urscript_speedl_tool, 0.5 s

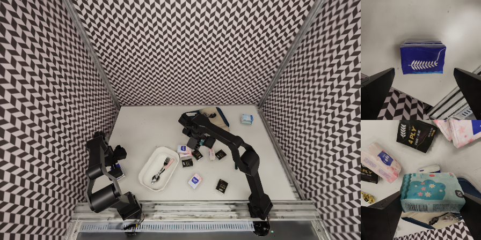R 107 760 466, 19 94 28, -82 0 57, 63. L -369 785 302, -7 100 -5, 56 0 -83, 79. Camera 878, -1 78 63, 100 1 0

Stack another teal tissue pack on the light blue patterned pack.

speedl(in_tool([-0.088, 0.020, 0.060, -0.20, 0.04, 0.74]), a=5) # right
rq_move(71) # right
speedl(in_tool([0.000, 0.000, 0.000, 0.00, 0.00, 0.00]), a=5) # left
rq_move(21) # left
